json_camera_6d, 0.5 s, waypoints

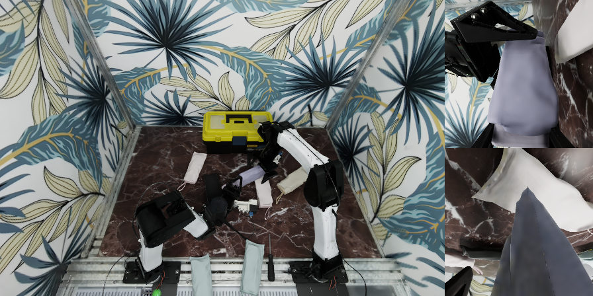R 147 110 891, -35 73 58, 55 67 -51, 93. L 67 140 847, 49 -65 58, -9 63 77, 52. Camera 881, 1 -62 -78
{"right": {"position": [0.147, 0.110, 0.891], "rotation": [0.759, -0.143, 0.635, 0.548, 0.666, -0.506], "gripper": 0.093}, "left": {"position": [0.067, 0.140, 0.847], "rotation": [0.869, 0.431, -0.243, -0.094, 0.626, 0.774], "gripper": 0.052}}

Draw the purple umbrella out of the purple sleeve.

{"right": {"position": [0.151, 0.088, 0.867], "rotation": [0.774, -0.403, 0.489, 0.617, 0.652, -0.440], "gripper": 0.094}, "left": {"position": [0.066, 0.151, 0.852], "rotation": [0.865, 0.095, -0.492, 0.192, 0.844, 0.501], "gripper": 0.011}}
